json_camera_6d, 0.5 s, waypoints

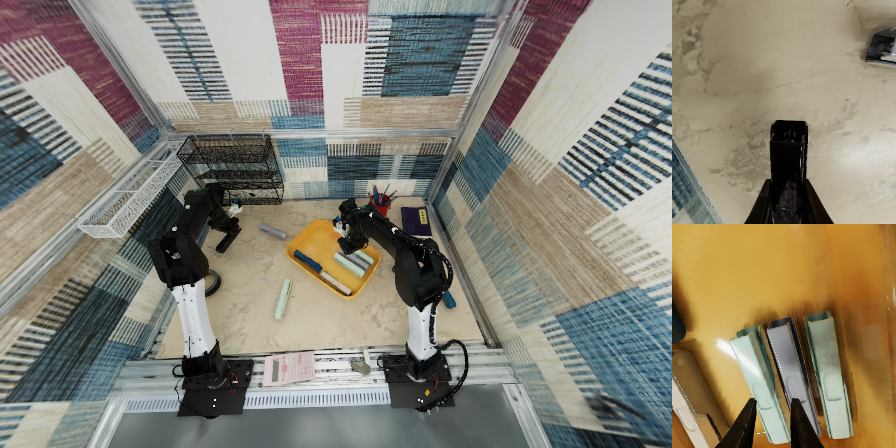R 50 106 822, -15 55 82, 82 -40 42, 26. L -455 32 895, -6 50 86, 96 28 -9, 20. Camera 794, -1 -63 -78
{"right": {"position": [0.050, 0.106, 0.822], "rotation": [-0.556, -0.735, 0.388, 0.817, -0.398, 0.418], "gripper": 0.026}, "left": {"position": [-0.455, 0.032, 0.895], "rotation": [0.290, -0.820, 0.493, 0.955, 0.281, -0.094], "gripper": 0.020}}

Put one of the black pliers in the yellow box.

{"right": {"position": [0.079, 0.061, 0.808], "rotation": [-0.113, -0.894, 0.433, 0.972, -0.009, 0.236], "gripper": 0.032}, "left": {"position": [-0.383, 0.017, 0.844], "rotation": [0.638, -0.693, 0.336, 0.769, 0.563, -0.301], "gripper": 0.000}}
